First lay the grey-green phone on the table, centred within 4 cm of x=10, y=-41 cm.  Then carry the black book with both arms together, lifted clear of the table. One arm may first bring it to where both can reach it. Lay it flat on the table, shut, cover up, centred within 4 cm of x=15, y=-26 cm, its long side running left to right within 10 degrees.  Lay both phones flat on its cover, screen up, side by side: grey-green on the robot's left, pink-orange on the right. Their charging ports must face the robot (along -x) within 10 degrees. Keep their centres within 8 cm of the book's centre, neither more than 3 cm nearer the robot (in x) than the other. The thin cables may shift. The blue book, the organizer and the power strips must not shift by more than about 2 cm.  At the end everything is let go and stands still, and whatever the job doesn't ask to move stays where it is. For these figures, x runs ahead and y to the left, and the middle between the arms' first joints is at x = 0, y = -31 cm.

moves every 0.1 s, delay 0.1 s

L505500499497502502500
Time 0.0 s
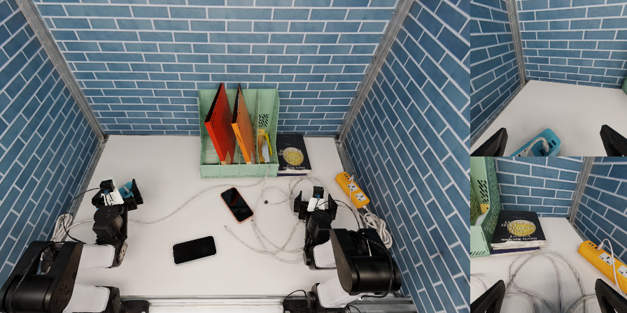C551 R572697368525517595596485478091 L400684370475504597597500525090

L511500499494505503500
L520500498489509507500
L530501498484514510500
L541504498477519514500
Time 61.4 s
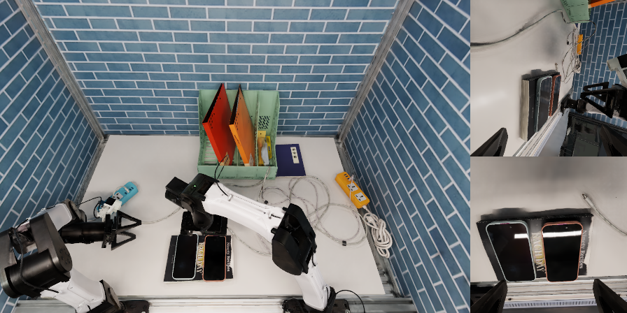C551 R479693330500600499600500497086 L421696333587543523541410511090

R506492499500496500500
R505492499
R505492500
R505492500
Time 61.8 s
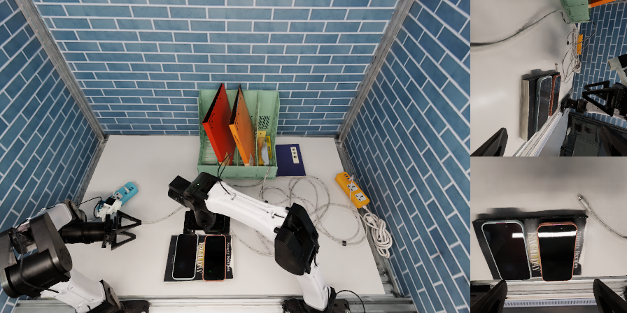C551 R479693329501600499600499499086 L421696333587543523541410511090

R504492500
R503493500
R501494500
R500497501
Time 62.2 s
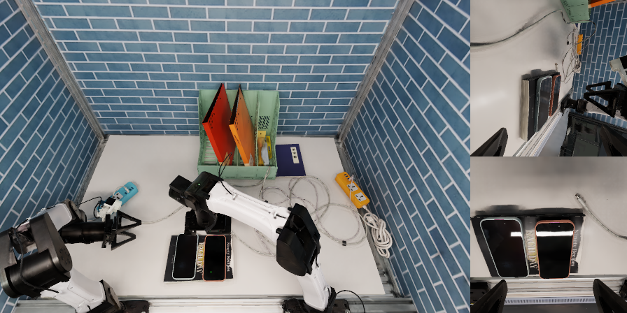C551 R480691329501600499600499501086 L421696333587543523541410511090

hold
hold
hold
hold
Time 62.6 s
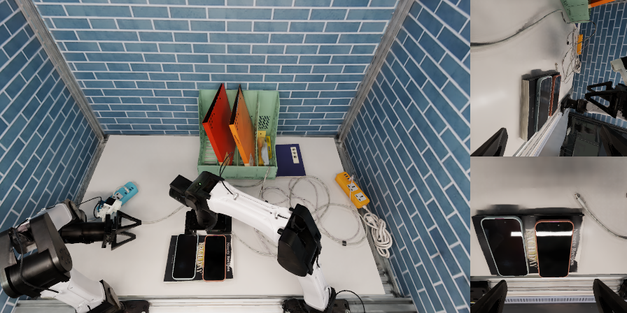C551 R480691329501600499600499501086 L421696333587543523541410511090

hold
hold
hold
hold
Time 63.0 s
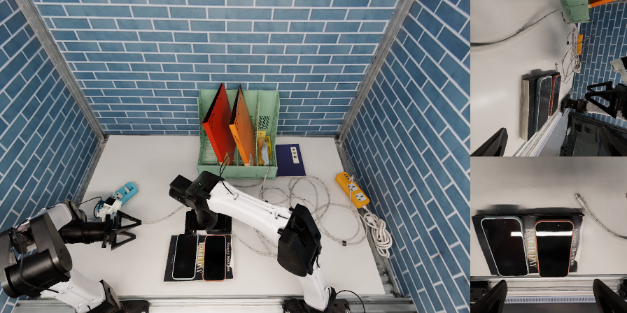C551 R480691329501600499600499501086 L421696333587543523541410511090

hold
hold
hold
hold
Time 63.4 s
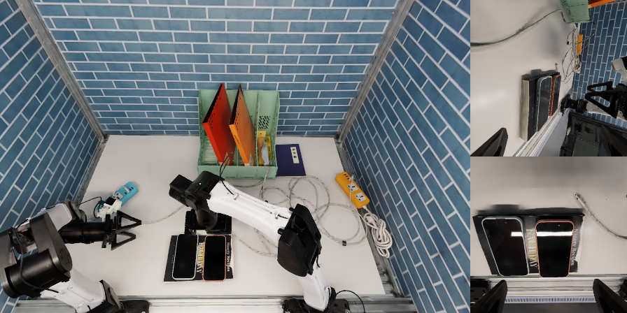C551 R480691329500600499600500501086 L421696333587543523541410511090

done
